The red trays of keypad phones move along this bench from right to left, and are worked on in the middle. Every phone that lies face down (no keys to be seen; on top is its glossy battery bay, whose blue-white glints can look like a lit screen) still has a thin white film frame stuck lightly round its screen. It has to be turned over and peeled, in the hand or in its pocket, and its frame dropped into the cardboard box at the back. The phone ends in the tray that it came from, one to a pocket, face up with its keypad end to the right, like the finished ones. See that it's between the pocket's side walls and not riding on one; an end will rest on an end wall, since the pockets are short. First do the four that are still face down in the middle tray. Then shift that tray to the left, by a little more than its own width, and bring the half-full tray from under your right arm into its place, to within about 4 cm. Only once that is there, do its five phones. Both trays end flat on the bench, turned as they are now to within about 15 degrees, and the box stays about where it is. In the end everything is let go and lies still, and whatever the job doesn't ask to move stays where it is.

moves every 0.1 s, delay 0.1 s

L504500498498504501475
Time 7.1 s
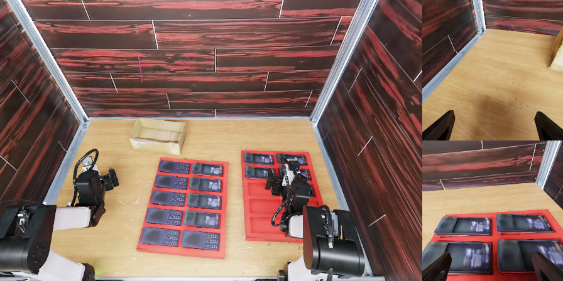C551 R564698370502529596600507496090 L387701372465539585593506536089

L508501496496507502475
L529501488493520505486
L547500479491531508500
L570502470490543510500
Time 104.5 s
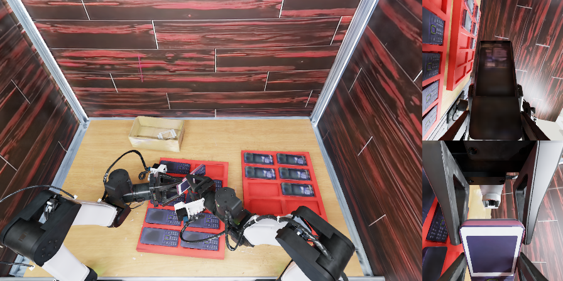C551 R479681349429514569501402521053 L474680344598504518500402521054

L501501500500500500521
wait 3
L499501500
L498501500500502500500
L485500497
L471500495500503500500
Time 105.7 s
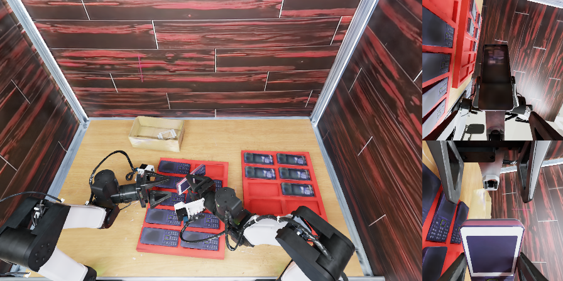C551 R479681349429515569501402521053 L462681344598505521501402519076

R502500506480502492490 L485513498531498517500
R506501510472505490490 L484518500538497522500
R511506520464509486490 L483522503543498527500
R518519526457512482490 L482523505546499530500
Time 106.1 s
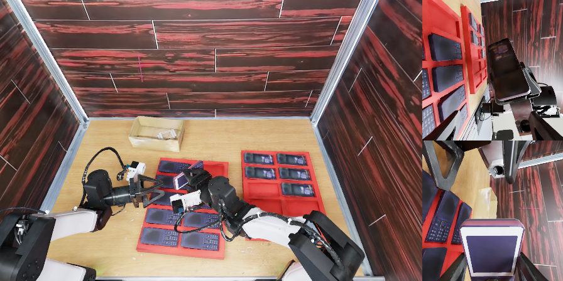C551 R476676353431527568497406535053 L457682344596511526515402488076

R524530529451515479490 L481524505547503533500
R526541526446516477490 L481521507547506535500
R529547521443517476490 L483516507548511537489
R531544516443519477490 L485514505547516538489
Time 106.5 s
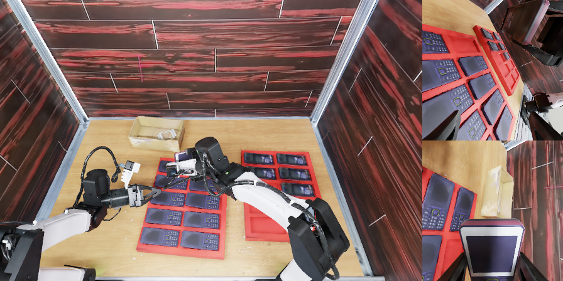C551 R478673369447558562495425566053 L452688345591526533541426447074

R533546511444520478490 L489512502545522538493
R535549506445521479490 L492510499544526538500
R535562497450518481490 L494509497542532537500
R535572489455515483490 L496510494540536536500
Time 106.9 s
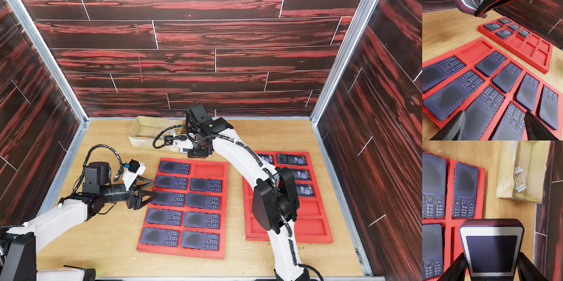C551 R481680386469586540502459591053 L449689348585542533545476414065

R531574477462510485490 L497510492535539533500
R523566474469506488490 L498512489530541531500
R516546474477503492490 L498511488521534524500
R511529479484502495490 L499510487514527518500
